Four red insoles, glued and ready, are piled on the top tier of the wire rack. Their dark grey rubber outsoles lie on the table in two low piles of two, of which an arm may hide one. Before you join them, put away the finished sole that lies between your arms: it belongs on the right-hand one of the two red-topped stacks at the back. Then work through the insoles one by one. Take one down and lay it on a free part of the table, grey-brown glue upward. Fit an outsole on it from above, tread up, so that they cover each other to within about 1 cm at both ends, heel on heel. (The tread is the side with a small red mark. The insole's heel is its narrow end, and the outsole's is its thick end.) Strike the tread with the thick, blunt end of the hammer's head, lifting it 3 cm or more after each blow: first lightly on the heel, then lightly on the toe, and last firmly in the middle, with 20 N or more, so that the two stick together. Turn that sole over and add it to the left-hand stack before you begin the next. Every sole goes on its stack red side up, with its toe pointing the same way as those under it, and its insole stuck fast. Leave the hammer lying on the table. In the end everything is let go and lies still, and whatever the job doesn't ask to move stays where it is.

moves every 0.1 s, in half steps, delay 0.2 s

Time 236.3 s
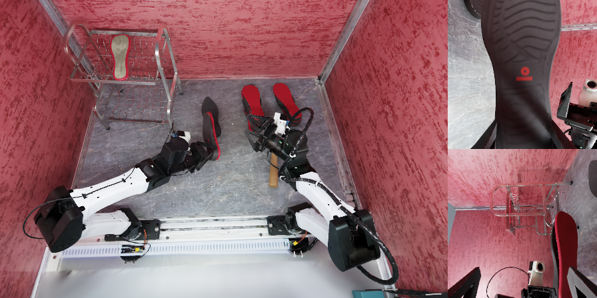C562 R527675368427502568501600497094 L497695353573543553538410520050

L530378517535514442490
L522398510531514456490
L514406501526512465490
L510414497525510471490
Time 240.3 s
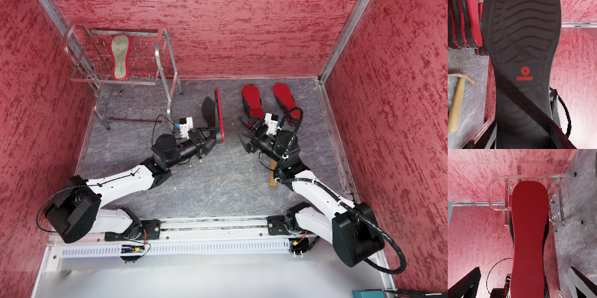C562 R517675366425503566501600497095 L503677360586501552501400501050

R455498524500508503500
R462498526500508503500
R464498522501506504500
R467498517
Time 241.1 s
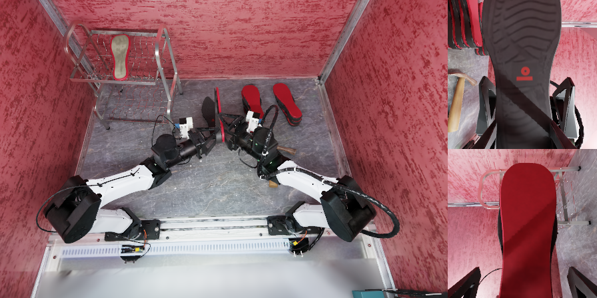C562 R503676370426505568503600496095 L503677360586501552501400501049

R495502504
R495502504
R495504504
R497504503
hold
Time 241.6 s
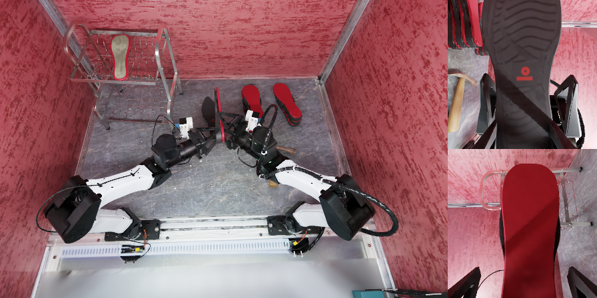C562 R502676371427504568502600496095 L503677360586501552501400501049

hold
hold
hold
hold
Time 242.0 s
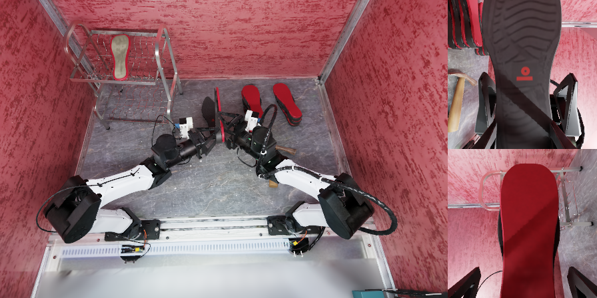C562 R502676371427504568501600496095 L503677360586501552501400501049

hold
R499502498499500498460
R499502498499500498460
R500502500499500498460
R500498500500500500470 L500506500
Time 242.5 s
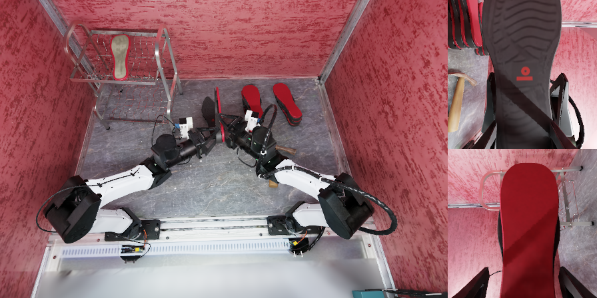C562 R502676371427504568502600496067 L503676360586501552500400501049

R500498500500500500472 L500506500
R500498500500500500472 L500506500
R500498500500500500473 L500506500
L500506500
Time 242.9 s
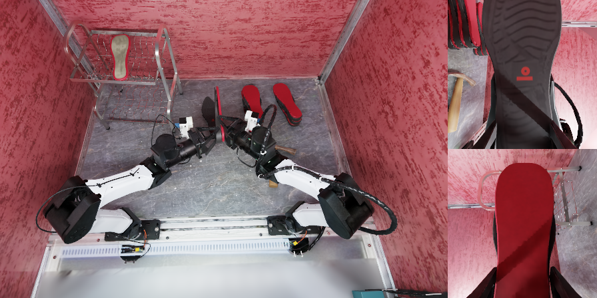C562 R502676371427505568502600495056 L503676360586501552500400501049

L500506500
L500506500
L500506500
L500506500
L500506500
L500506500
L500506500
L500506500
L500506500
L500506500
L500506500
L500504500
L500504500
L500504500
L500504500
L500504500
L500504500
L500504500
L500504500
L500504500
L500504500
L500504500
L500504500
L500504500
L500504500500500500540
L500504500500500500540
L500504500498500501533
R500490500 L500508500496500501508
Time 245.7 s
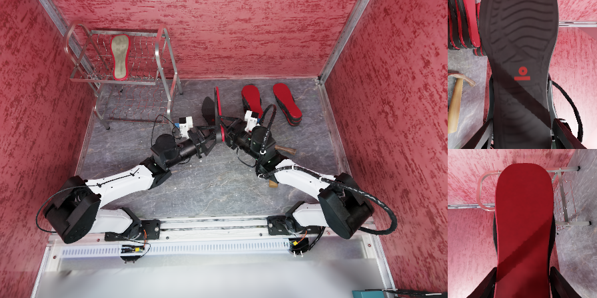C562 R502677371427506568503600494056 L503675360585500552500400499075

R500488500 L500508500
R500490500 L500508500
R500490500 L500508500
R500490500 L500508500
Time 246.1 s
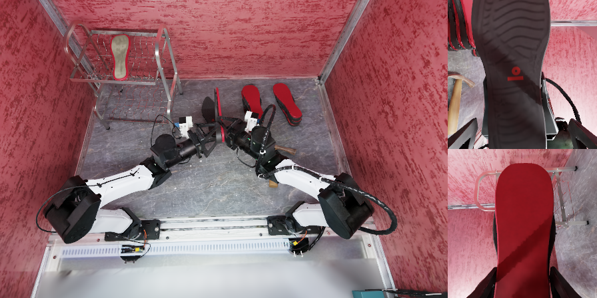C562 R502677371427507568503600494056 L503675360585499552500400498094

R500490500 L483510498
R500492500 L465510495
R519502505503502495490 L428516492494498508500
R540512508503502487490 L400510487496494511500
R567538533506508454490 L377474490510480528500
R586570556506514420490 L368454495523466549500
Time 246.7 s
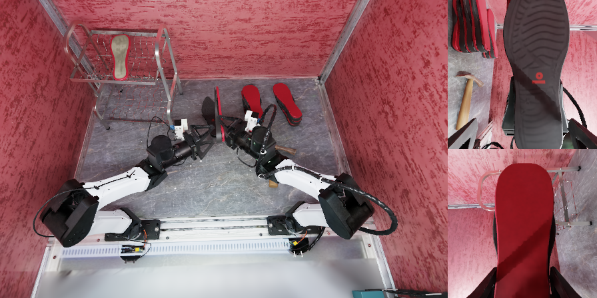C562 R503676372427504568502600496056 L496679360584504554503400503094

R583590574501514395490 L370442504528458571500
R577594576496510386490 L371440517527452585500
R575602578489502381490 L367454525518452597500
R580616577483498376490 L362470525510452606500
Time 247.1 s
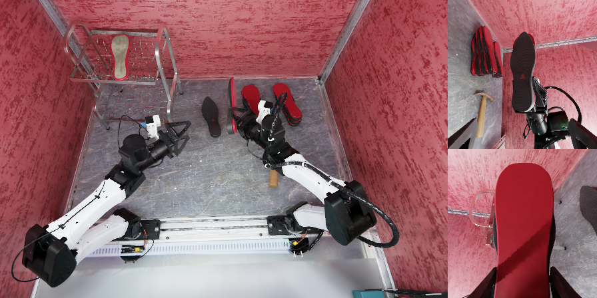C562 R515676382438518576530595502056 L476668360572510568521403492094

R587624573474492376490 L358476520501456614500
R591620565468484378490 L358470514497460615500
R592612564462478383490 L359468519488466617500
R593604561458472387490 L356466521484470618500
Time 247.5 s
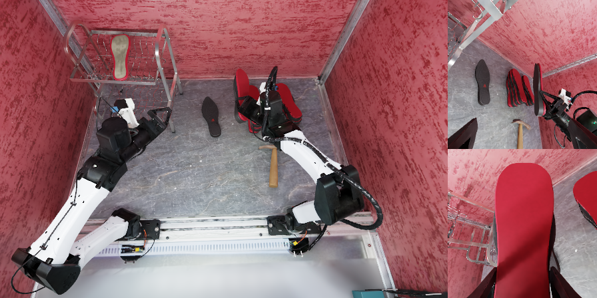C562 R525682398457546577574567501056 L456656365545529585563423493094

R583594561459470401490 L357460538477476613500
R576586559460470411490 L358454551473480608500
R563592547465476433490 L378460576475488586500
R551596539472482448490 L401468591477492566500
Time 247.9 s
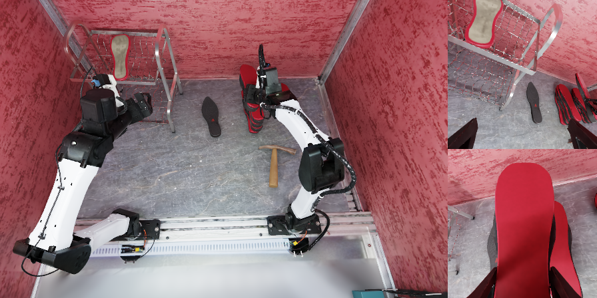C562 R536688415478568570596526505056 L436646374510547588593465509094

R537612503473488465490 L433486588482498541500
R528618484472492476490 L456490578489502525500
R521604475477496485490 L473490552494502515500
R518594477480498488490 L484482534499504508500
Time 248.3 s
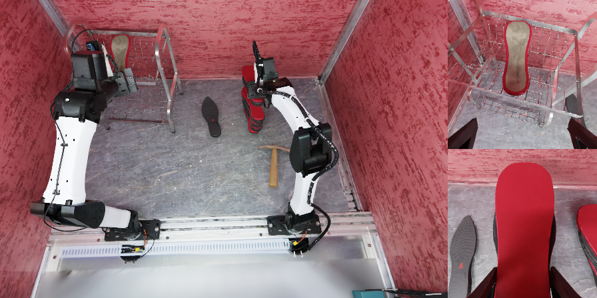C562 R541696424488576564599505512056 L421642391489556582598495516094

R519590473478500490490 L492478515502504506500
R520588468475500489490 L494480502
R520580471477500491490 L495484497
R518572472477500491490 L496484495
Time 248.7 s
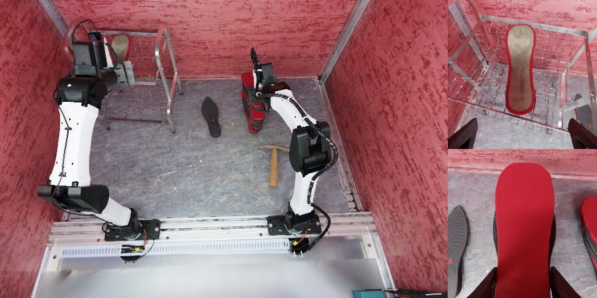C562 R542702422489578561599503514056 L419642398488558581599499516094

R518564477479500491490 L496484495
R518562477481502493490 L496486495
R518562477481502493490 L497494497
R518562477481502493490
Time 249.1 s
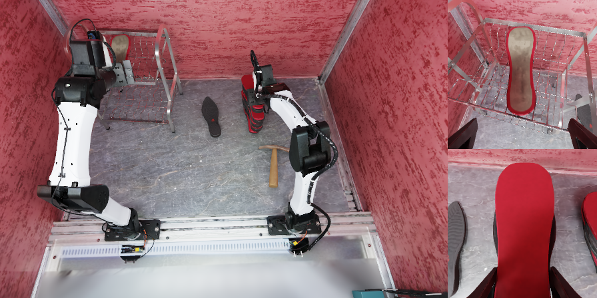C562 R542704421490579560599502514056 L418641398488557581599500515094

R516556479481502493490
R511538483485500494490
R507518486492500496490
R502502493
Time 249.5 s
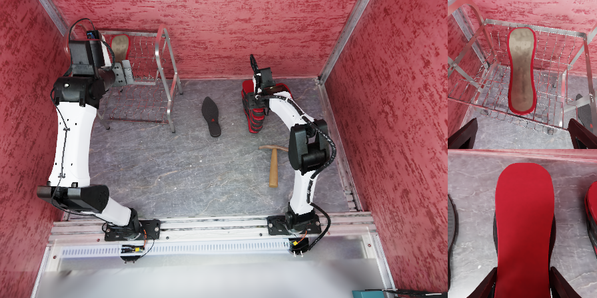C562 R543711420492583555599501513056 L418641397487557581599500515094

R502500493
R502498493
R502500493
R502498493
R501498494
R501498494
R501498494
R501498494
R501498494
R501498494
R501498494
R501498494
R501500494
hold
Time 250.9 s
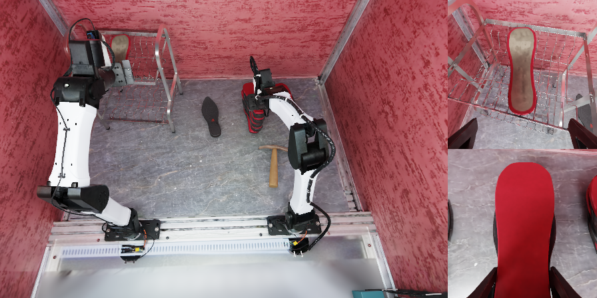C562 R544712419493584554599500513056 L418641397487557581599500515094

hold
hold
hold
R498500501500500500540 L498502510499500498500
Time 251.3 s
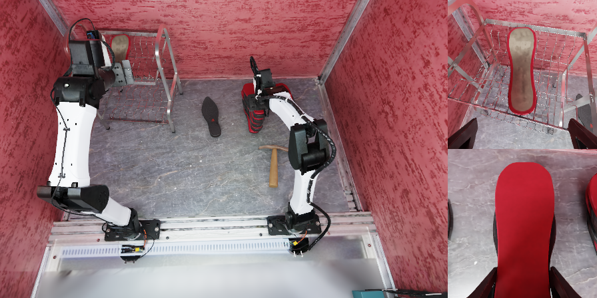C562 R544712419493584553599500513056 L418641397487557581599500515094

R498500501500500500540 L496506517
R498484507501500502530 L493514535493500498500
R494464515 L492526553487500497500
R494428518507500502500 L491536567485502497500
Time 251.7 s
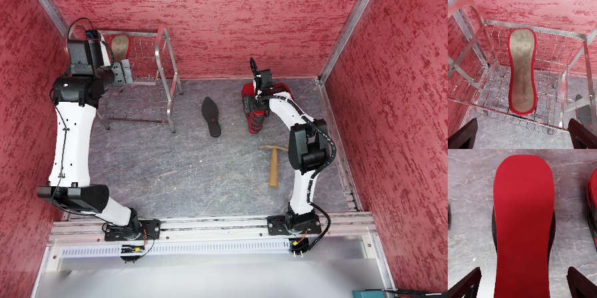C562 R545713417494586551599499513094 L417640398488557582599500515094

R494396524511502504500 L491548567480502498500
R505410475509508505500 L491548557483502498500
R519442419504516505500 L493542550489502499500
R532484369497522503500 L497544537492504499500
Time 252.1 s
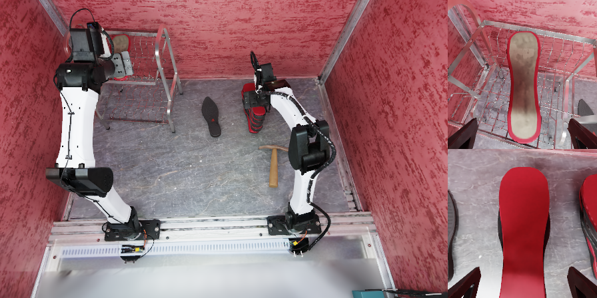C562 R544704418494585552599499513094 L415643408488560579599499516094

R534502360497524503500 L497544531493504501500
R530514365500526503500 L499544527
R528520372501526504500 L499552530
R529518376505528503500 L499550524
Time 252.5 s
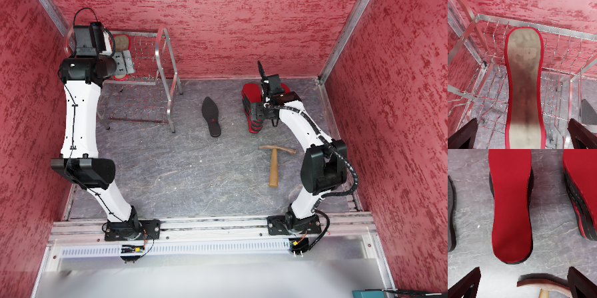C562 R551702395499588548600499504094 L414647413489563577599499516094

R529516379505528503500 L498534520498500501500
R527514386507526502500 L499512514
R526514394506526501500 L499500511
R523514413506522501500 L501502510
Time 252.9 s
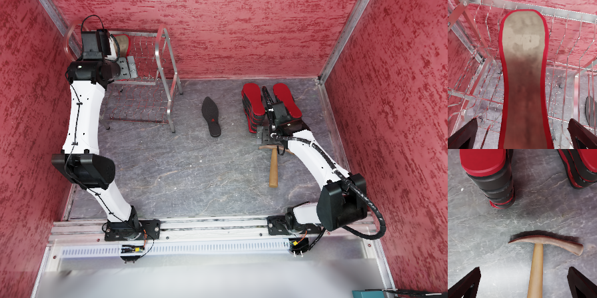C562 R556706370504588547600499493094 L414655415489566574599500515094

R522514427503520500500 L501504507
R517510452503518500500 L501504507
R511506467503514500500 L501506507
R505504488502510499500 L502506506
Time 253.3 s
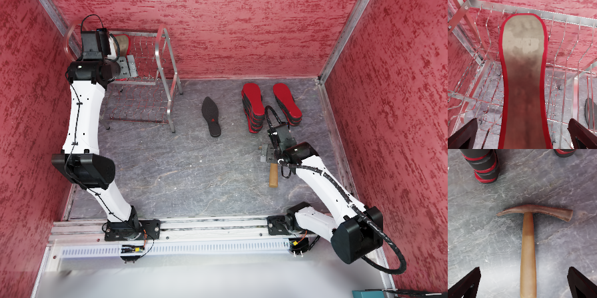C562 R559708353507587548599500485094 L414655415489565575599499515094

R503502500502508499500 L501506504
R499500508502506499500 L501506504
R499500511 L501504502
R496500511 L501504502
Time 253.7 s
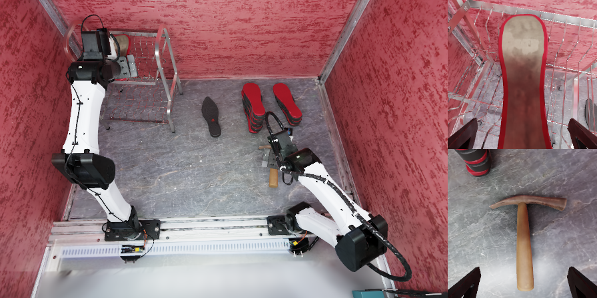C562 R561708349509587548598499482094 L414655416489565576599499515094

R497500513 L501504502
R496498511
R496496511
R496494511
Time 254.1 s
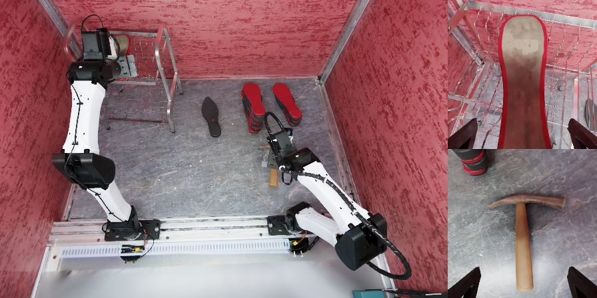C562 R561709349511588547598498480094 L414655416489564576599499515094

R496494508
R497494505
R498496504
R498496501
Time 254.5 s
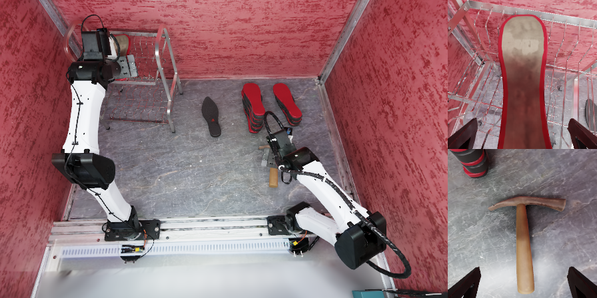C562 R561709350511587547598499480094 L414655416489564576599499515094

R498496501
R498496501
hold
hold
hold
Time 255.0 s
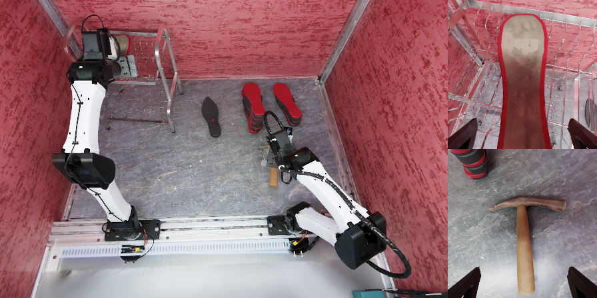C562 R561709350511587548598499480094 L414655416489565575599499515094

hold
hold
hold
L500498500500500500460
L500500500500500500460
